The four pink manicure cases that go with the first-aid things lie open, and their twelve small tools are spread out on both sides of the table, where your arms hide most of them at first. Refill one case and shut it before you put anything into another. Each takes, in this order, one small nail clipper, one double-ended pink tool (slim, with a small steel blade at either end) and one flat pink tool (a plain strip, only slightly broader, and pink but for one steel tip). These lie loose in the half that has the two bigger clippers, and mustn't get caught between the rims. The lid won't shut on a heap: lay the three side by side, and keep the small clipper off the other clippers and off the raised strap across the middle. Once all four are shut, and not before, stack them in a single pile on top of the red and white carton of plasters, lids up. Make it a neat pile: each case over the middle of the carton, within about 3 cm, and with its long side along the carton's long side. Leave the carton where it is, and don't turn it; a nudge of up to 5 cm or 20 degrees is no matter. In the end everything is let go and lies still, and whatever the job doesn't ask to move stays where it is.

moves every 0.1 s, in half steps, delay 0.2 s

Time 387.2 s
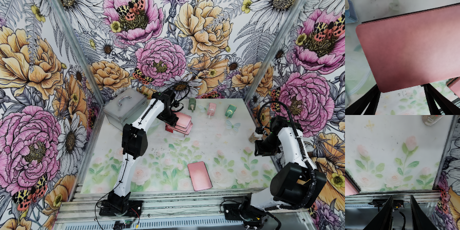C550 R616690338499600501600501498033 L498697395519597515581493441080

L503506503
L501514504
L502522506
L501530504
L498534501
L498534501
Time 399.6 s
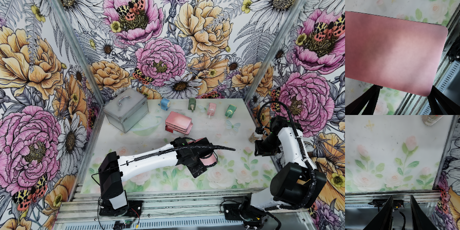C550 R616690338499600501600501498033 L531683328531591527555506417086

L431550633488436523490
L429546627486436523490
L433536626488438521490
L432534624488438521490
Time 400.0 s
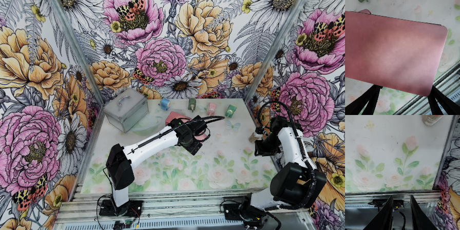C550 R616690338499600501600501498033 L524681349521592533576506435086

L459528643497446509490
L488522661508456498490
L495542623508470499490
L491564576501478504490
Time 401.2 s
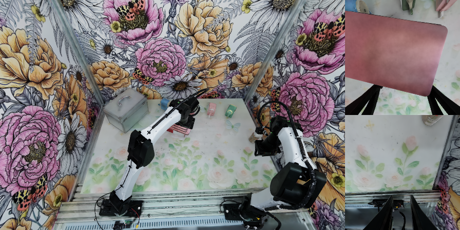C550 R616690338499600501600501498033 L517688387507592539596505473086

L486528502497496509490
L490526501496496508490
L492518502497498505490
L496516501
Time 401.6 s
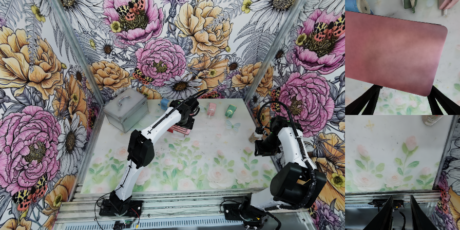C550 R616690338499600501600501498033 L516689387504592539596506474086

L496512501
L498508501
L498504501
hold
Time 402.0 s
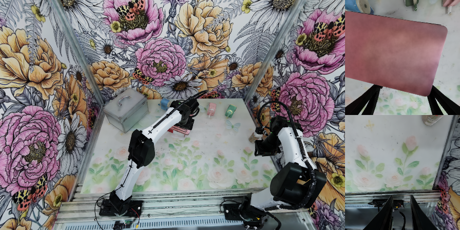C550 R616690338499600501600501498033 L516691387502592538596508475086

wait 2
L500506500
L500514500
L500522500
L503522503
L506514506
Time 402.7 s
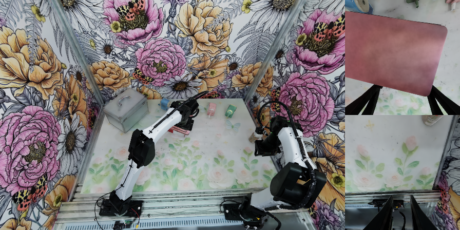C550 R616690338499600501600501498033 L515692387502593537596508475086

L507506510505500494490
L507498508505500494490
L506492506505500496490
L505492503
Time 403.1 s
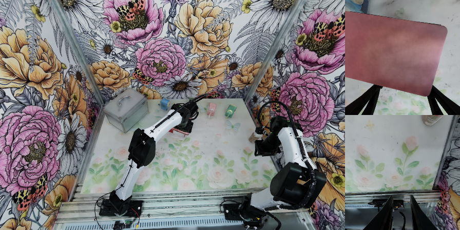C550 R616690338499600501600501498033 L515698387500593536596509475086

L505492503
L503492501
L503492501
L503490501
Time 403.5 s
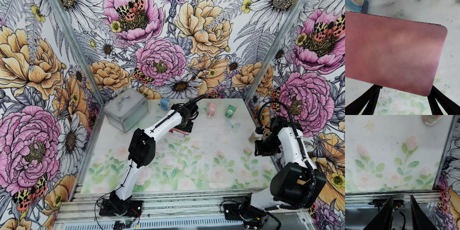C550 R616690338499600501600501498033 L515698387501593536596509475086

L503490501
L503490501
L503490501
L502490499
L502492499
L501492497
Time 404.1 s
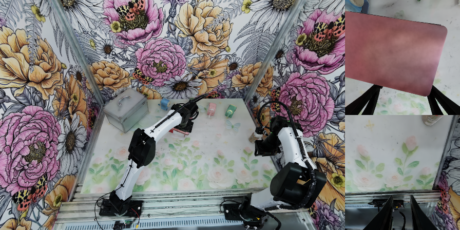C550 R616690338499600501600501498033 L516698388501593537596509475086

L499492498
L499492498
L499492498
L501492497
L501492497
L499494498
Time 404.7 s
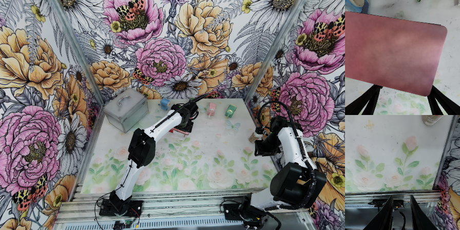C550 R616690338499600500600501498033 L516698388501593537596509475086

L500494500
hold
hold
hold
L500500500500500500514
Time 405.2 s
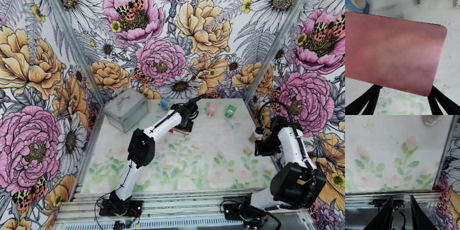C550 R616690338499600501600501498033 L516697388502593538597508475086

L500500500500500500509
L500500500499500498507
L501504497
L503510497
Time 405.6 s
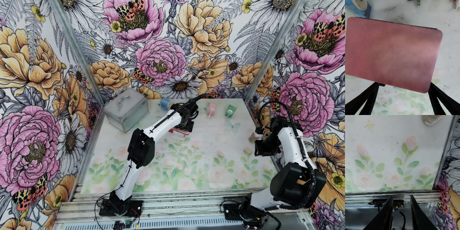C550 R616690338499600500600501498033 L515696388502592539597509476093

L503512495
L501498491
L498484488
L497448484512508492500
L496418480530516482500
L473406454559526469500
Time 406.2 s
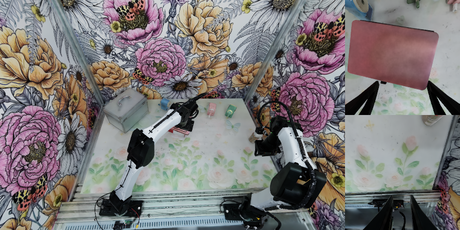C550 R616690338499600500600501498033 L515694388503592540597508476093

L461400443585534456500
L440436418587532456500
L439456414585526456500
L443494419565520467500
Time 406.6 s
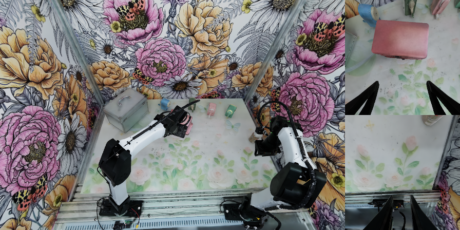C550 R616690338499600500600501498033 L506686377514584553595504468093

L444520423549514476500
L463524449531510486500
L473528462517506493500
L493516485509504495500
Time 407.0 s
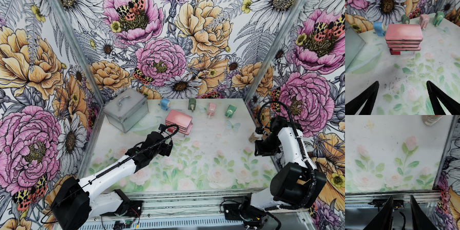C550 R616690338499600500600501498033 L490687357534557575591500459093

L501512496504504499500
L504510501
L506512500
L506512500
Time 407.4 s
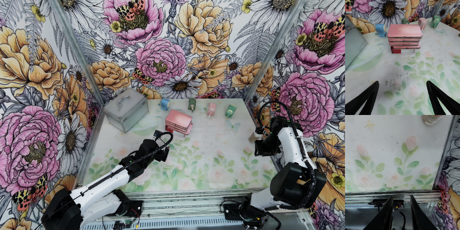C550 R616690338499600500600501498033 L487688353536552577591499458093

L506512500
L504514499
L504514499
L502512499
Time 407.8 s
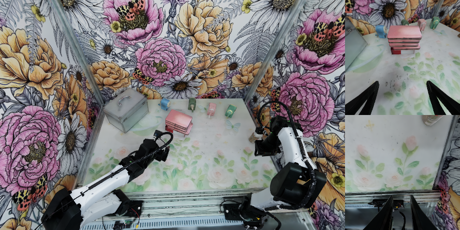C550 R616690338499600500600501498033 L487688353536551578591499458093

L502506499
hold
hold
hold
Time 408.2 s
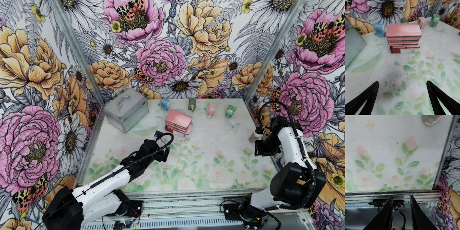C550 R616690338499600500600501498033 L488690353537552577590500457093

hold
hold
hold
hold
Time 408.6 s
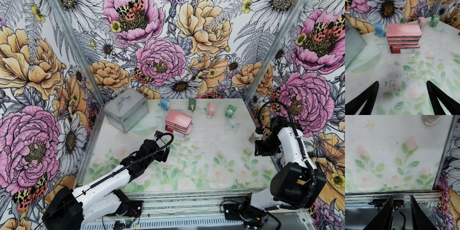C550 R616690338499600500600501498033 L488690353537552577590500457093

hold
hold
hold
hold
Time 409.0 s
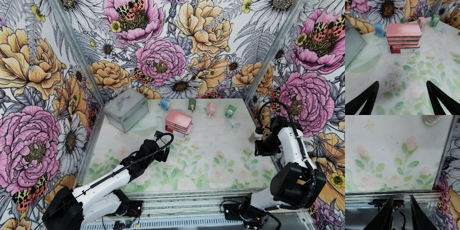C550 R616690338499600500600501498033 L488690353537552577590500457093

hold
hold
hold
hold
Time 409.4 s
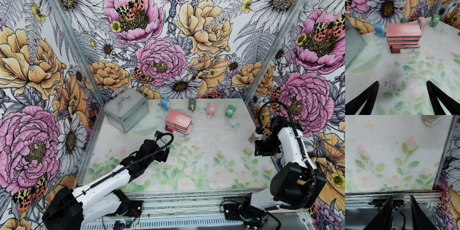C550 R616690338499600500600501498033 L488690353537552577590500457093

done
